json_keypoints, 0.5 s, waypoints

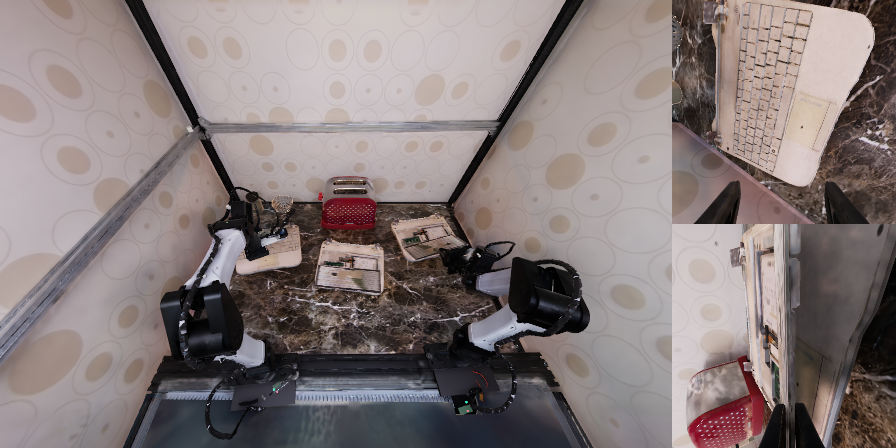R 359 -383 60, 87 12 -48, -47 -11 -88, 5. L 365 347 156, 39 4 -92, -87 -31 -38, 60. Camera -74 93 799, 64 -4 -77, -6 -100 0
{"right": {"points": [254.6, -398.1, 118.0, 364.7, -382.0, 71.5, 352.9, -384.8, 49.4]}, "left": {"points": [318.0, 341.6, 266.9, 329.9, 334.4, 141.2, 399.4, 358.8, 171.7]}}

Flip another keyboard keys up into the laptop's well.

{"right": {"points": [248.1, -393.4, 145.0, 352.0, -377.3, 86.3, 341.0, -379.3, 69.7]}, "left": {"points": [317.8, 341.6, 267.1, 329.5, 334.4, 141.3, 399.4, 358.9, 172.0]}}
